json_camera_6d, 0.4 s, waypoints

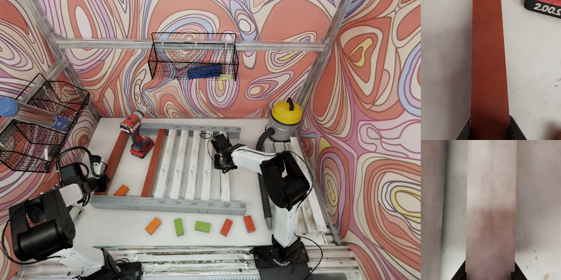R 65 115 982, -4 23 97, 100 2 3, 34. L -474 175 918, 2 -4 100, 100 4 -2, 30. Camera 872, 1 -63 -77
{"right": {"position": [0.065, 0.115, 0.982], "rotation": [0.012, -0.972, 0.233, 0.999, 0.021, 0.035], "gripper": 0.034}, "left": {"position": [-0.474, 0.175, 0.918], "rotation": [0.041, -0.998, -0.044, 0.999, 0.042, -0.019], "gripper": 0.030}}

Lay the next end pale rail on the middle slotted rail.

{"right": {"position": [0.094, 0.118, 0.978], "rotation": [0.026, -0.967, 0.253, 0.999, 0.013, -0.052], "gripper": 0.000}, "left": {"position": [-0.472, 0.190, 0.925], "rotation": [0.020, -1.000, 0.007, 0.999, 0.020, -0.031], "gripper": 0.000}}
